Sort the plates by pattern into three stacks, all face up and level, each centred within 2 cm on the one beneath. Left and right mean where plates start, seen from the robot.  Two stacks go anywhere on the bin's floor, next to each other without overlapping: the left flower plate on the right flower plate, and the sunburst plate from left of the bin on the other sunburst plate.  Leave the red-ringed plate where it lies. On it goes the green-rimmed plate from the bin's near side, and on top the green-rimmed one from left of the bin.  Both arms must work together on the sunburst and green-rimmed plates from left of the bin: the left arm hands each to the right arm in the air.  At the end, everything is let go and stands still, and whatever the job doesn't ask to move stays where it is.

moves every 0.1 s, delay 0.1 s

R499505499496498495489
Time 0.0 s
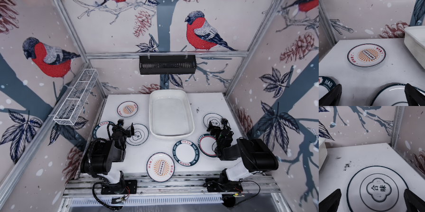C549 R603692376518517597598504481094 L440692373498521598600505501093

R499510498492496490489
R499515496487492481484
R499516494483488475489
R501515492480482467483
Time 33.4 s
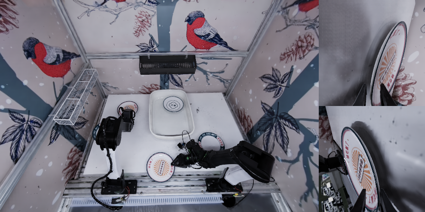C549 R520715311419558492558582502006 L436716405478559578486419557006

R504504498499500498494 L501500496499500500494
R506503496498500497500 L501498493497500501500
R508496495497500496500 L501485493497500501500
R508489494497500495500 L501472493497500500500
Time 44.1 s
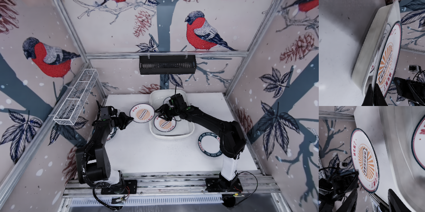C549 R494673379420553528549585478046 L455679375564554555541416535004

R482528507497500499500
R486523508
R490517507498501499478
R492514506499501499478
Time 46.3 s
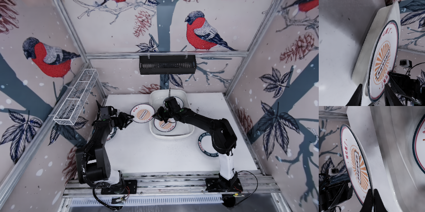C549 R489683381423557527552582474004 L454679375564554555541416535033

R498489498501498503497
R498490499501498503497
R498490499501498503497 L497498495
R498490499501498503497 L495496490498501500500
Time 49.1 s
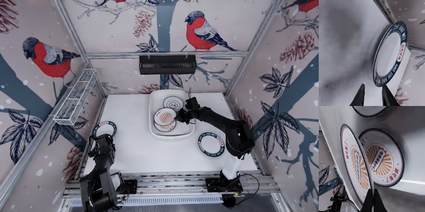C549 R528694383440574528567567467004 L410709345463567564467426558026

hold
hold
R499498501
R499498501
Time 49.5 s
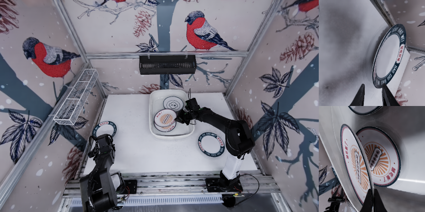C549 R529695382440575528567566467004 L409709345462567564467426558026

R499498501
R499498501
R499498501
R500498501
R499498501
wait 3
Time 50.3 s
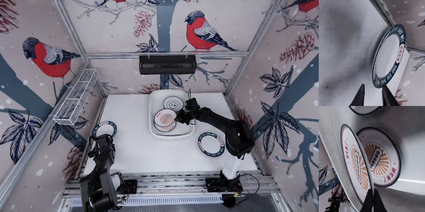C549 R529694383440575528567567467004 L409709345462567564467426558026

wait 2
R499502502501500501497 L499499505502500501500
R497505504502500501497 L497497509503500502500
R496515502503500502497 L495502516503500502500
R496523501 L493508520503500502500
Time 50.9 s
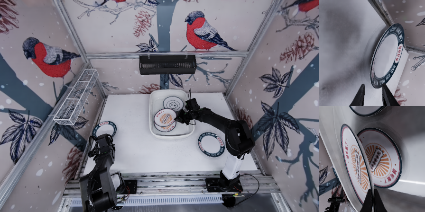C549 R528695383439573530566568469004 L409709346462566565467425557026

R496525499 L491511522502500502500
R497521501 L489507523503500502500
R496515504501500501514 L489502520503499502500
R496514505501501501512 L490500517502499502500
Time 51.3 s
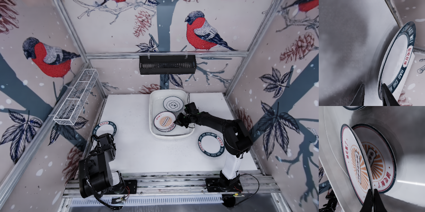C549 R528702382439574529567568469005 L408715349462568563467426559026

R497517503499501500520 L494500511
R499523498497500499510 L496500506
R500521497496500499506 L497500504499500501494
R501515497497500499500 L497500503499499501494
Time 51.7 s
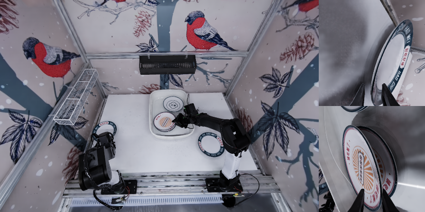C549 R527706383438573530566569470026 L407716352462566565468425557023

R500509498 L497499503
R500507498 L496499503
R500507497 L496498503
R501508497 L497498502
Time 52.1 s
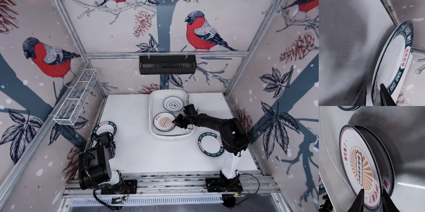C549 R527707383438572531566569470026 L406716352461566564467425558020

R501507497497500499500 L500502499499500500479
R501506497 L501505496499500500479
R501504498 L503505493497500499494
R500502498 L506507488494500497495
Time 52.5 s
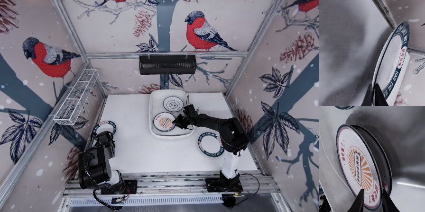C549 R527708383438573530566568470026 L406714353460565565468424556005

R500501498 L508500486492500497495
R500501498 L509492484491500496495
R500501498 L509483485493500497496
L509477489495500498496
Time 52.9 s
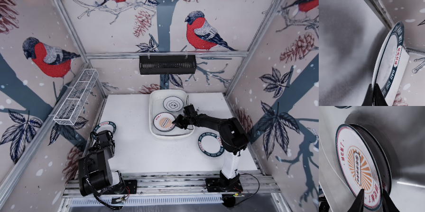C549 R527708382439573529567568469026 L407711351461568563467426559004

L505473498500500499496
L502470506504500501496
L499478507505499501496
L499485505504499501496
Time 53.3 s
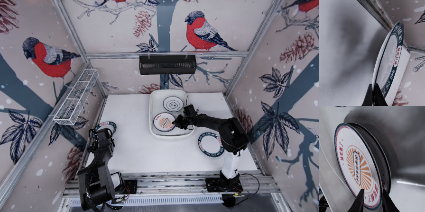C549 R527709382439574529567568468026 L408705350462569562468428561004

L499488505504499501496
L498487506505499501496
L498485508506499501496
L498484508507499501496
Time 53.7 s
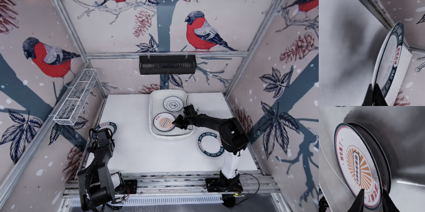C549 R527709382439574528567568468026 L409706349462571560467429562004

L498485508506499501496
L498489506505499501496
L499494504503500501496
L499497502
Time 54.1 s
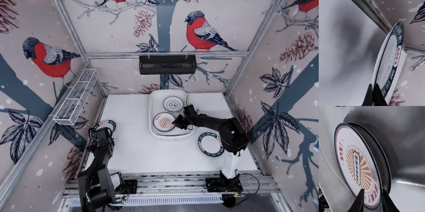C549 R527709382439574528567568468026 L408703351462568563467427559004

L499498502
L499498502
hold
hold
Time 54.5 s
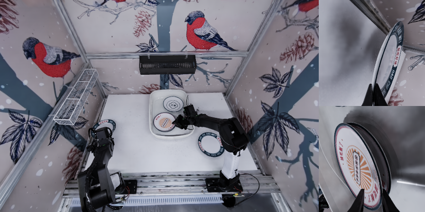C549 R527709382439574528567568468026 L408702351461567563467426558004

hold
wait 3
R505497497
R510495493499499499500
R517486488 L510502497498505499496
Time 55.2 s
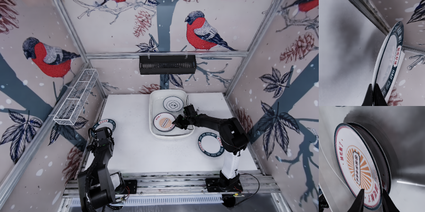C549 R527709382439574528567567468026 L408702352461566564467425558004

R522477483498498500500 L518503494497510498496
R517463473500493503500 L538499489497520497496
R509454466501489505500 L556499484496529496496
R503451445501482507510 L576497477496539495496
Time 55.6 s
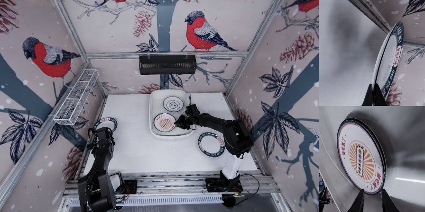C549 R530701377436573525567569471026 L415696352469563571477422558004

R501453429500478509510 L587496472495546494496
R502455416499476510516 L591495467496550495496
R500454412499475511511 L592494464496552495496
R499460420500477511506 L591492461497553495496
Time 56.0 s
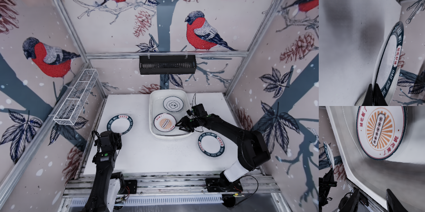C549 R530686361427566516564575484043 L436689348499559581501419559004

R500467430499480510500 L590488459499554495496
R502480449499486507500 L587482458501555496496
R503489464498490504500 L585480457502555497496
R503497477498494502500 L573483460501549497496
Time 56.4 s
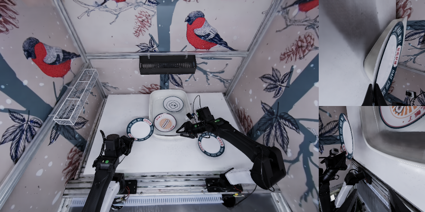C549 R529674343418558503558582497046 L466683338547555569533417545004

R503501484498496501500 L562486463500543497496
R503502487499497500500 L543493472498531498496
R503501488 L530496479498522498496
R503501489 L517497486498513498496
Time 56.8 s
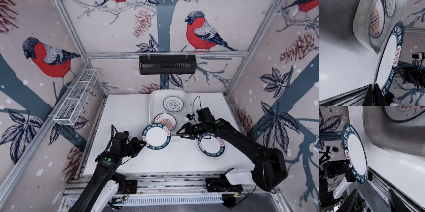C549 R529674341418557501557582498046 L481680330568554549546416529004

R504500489 L511496490498508498496
R503500491 L507496492498506498496
R502500494 L506496493498505498496
R501501497 L506496493497505498496
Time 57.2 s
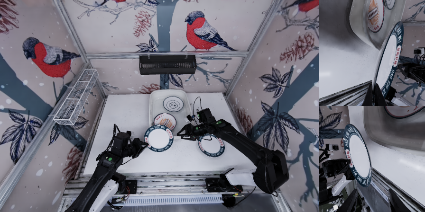C549 R530674339418557500557582499046 L482680330569554548547416527004

L506497493497505498496
L505498494497504498496
L504500495498503498496
L502501496
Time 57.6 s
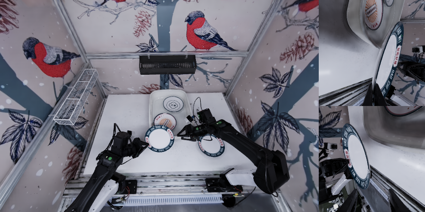C549 R530674338418558499558582499046 L483679329571554545546416527004

L501501498
hold
hold
hold
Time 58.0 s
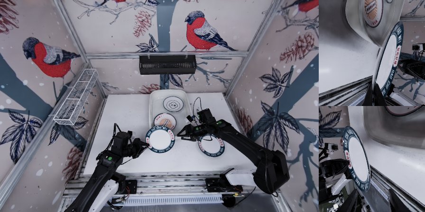C549 R530674338418558499558582499046 L484678328573553543546415527004

hold
R497500503500501501500
R493499505501502503500
R486502505500502504500
R480504506500502504500
R477507505500502503500
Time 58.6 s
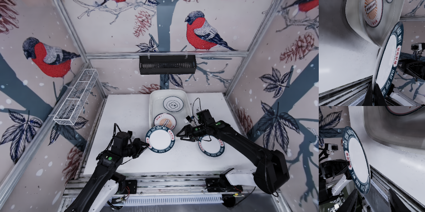C549 R527675338417556499556583498046 L484678328573553543546415527004

R478511506
R483514506499502500500
R487514507
R492510509500503498478
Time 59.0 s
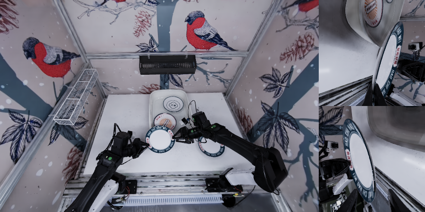C549 R522677336416554497554584498046 L484678328573553543546415527004

R495507509501503498478
R498506510501503498488
R498505509501503498500
R498505509501503498500
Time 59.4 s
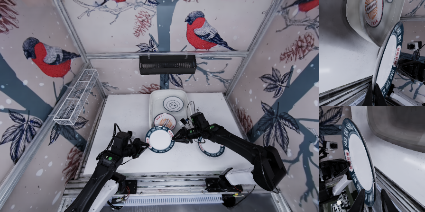C549 R521678336416554496554584498025 L484679328573554543546416527004

R498505509501503498500
R498504508501503498476
R499501505501502499476
R499499503501501500492
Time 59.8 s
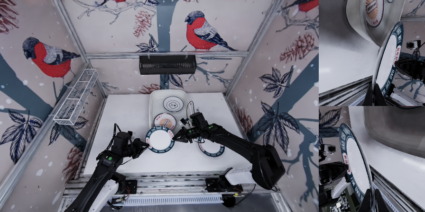C549 R521680337417555498555583497006 L484679328573554543546416527004

R499499503
R499499503
R499499503
R499499503
R499499502
R500499502
R500499502
R500499502
R500499502
R500499502
R499498502
R499498501
R499498501
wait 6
L500500499499500500530
L500500499499500500530
